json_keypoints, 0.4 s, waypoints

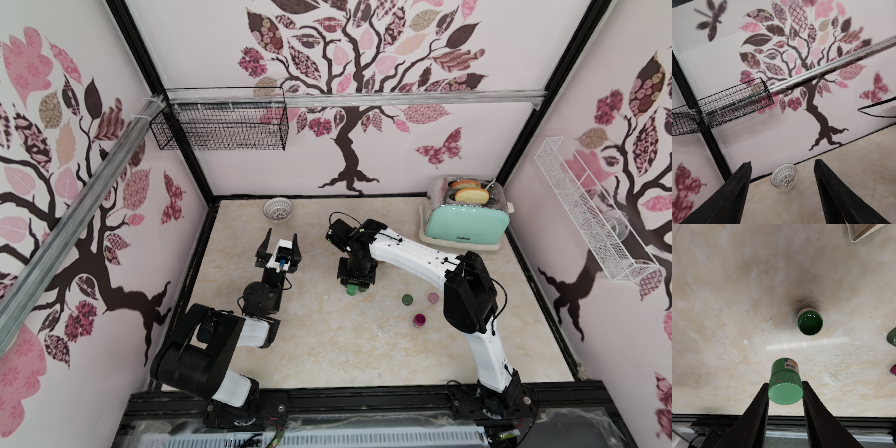R 294 24 100, 1 10 -99, -16 -98 -10, 34. L 359 213 260, 94 -15 31, -2 -93 -37, 61. Camera -125 74 890, 64 -1 -77, -2 -100 -1
{"right": {"points": [293.2, 11.7, 219.5, 298.7, 50.3, 102.9, 289.9, -2.8, 97.4]}, "left": {"points": [246.8, 231.0, 222.5, 358.4, 175.5, 244.9, 360.4, 250.9, 274.8]}}

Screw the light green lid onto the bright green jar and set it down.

{"right": {"points": [294.7, 53.6, 187.8, 293.8, 75.3, 68.1, 293.8, 35.5, 67.5]}, "left": {"points": [257.1, 259.4, 208.2, 371.7, 207.6, 224.4, 372.5, 284.0, 254.7]}}
